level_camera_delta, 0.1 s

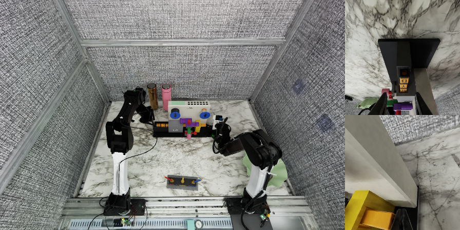R 222 823 574, -32 37 87, 90 40 16, 0. L -129 768 570, 42 91 0, 1 -1 100, 37. Camera 887, 0 78 63, 100 1 0

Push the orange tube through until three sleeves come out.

R493492506503500501500 L500500500500500500501
